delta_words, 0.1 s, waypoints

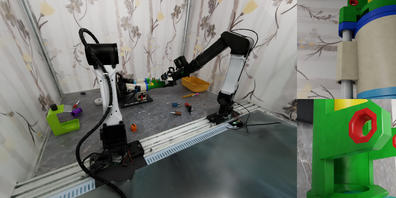R 107 324 838, -74 57 35, -27 -73 62, 56. L -107 282 737, 51 3 86, 1 100 -4, 34. Camera 430, 0 48 88, 100 0 0

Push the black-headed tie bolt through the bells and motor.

R left 15 up 10 near 16 ccw 5 tipleft 3 close 41 L left 11 down 3 away 4 cw 18 open 2
